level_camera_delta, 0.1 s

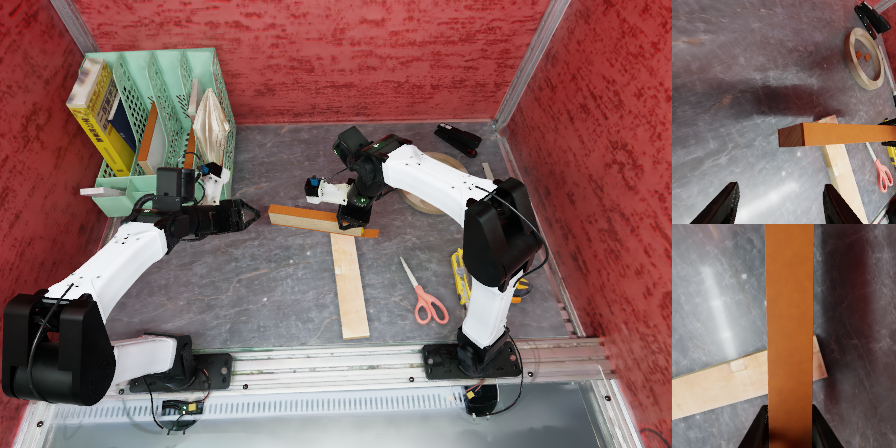R 28 718 461, -30 95 2, 19 4 98, 22. L -195 698 459, 56 66 50, 81 -55 -19, 55. Camera 848, 1 85 53, 100 -1 0

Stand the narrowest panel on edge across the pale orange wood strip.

R514509505502480492478 L489509491503522513499
